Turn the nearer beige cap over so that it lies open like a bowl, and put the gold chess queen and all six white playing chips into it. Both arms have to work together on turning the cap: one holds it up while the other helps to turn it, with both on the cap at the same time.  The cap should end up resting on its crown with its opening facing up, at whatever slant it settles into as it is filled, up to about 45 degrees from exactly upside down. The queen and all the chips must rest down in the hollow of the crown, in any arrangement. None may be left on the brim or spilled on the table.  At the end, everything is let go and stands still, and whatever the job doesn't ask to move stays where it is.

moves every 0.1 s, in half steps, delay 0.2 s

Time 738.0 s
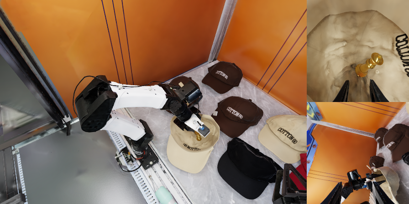C550 R582608285512495599523597502045 L545658345557582494431544443033

L494510491496502502512
L494512491495502504507
L494512491495502504500
L494512491495502504500
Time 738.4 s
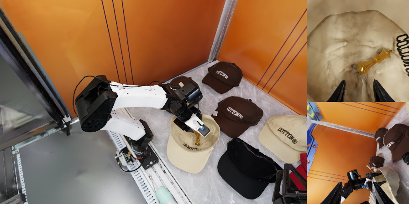C550 R582608285512495599523597502045 L545658345558581494431545443045

L494512491495502504500
L491504492495502504500
L489494491495502504500
L484470487
L482446488
L483408489
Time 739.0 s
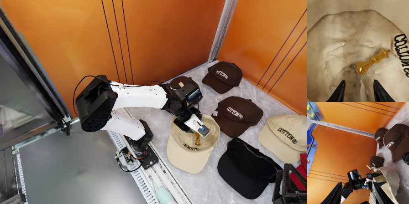C550 R582608285512495599523597502045 L544659344556583493430542442045

L481386490
L473384490
L464392488494500506500
L464412500489490509500
